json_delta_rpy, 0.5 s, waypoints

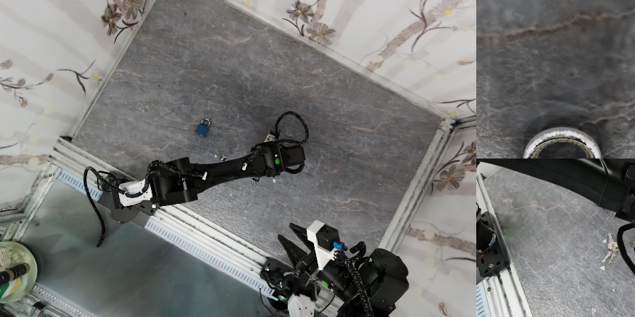R 171 -135 340, 16 86 -48, 83 -38 -41, 35. L 302 -28 15, -1 1 -100, 11 -99 -1, 31. Camera 234 31 920, 5 2 -100, 48 -87 1

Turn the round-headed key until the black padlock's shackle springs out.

{"right": {"position": {"x": 22.4, "y": -7.0, "z": -87.9}, "rotation": {"roll": -10.0, "pitch": -11.7, "yaw": 5.8}, "grip": 0.36}, "left": {"position": {"x": 0.0, "y": 0.1, "z": 0.0}, "grip": 0.20}}
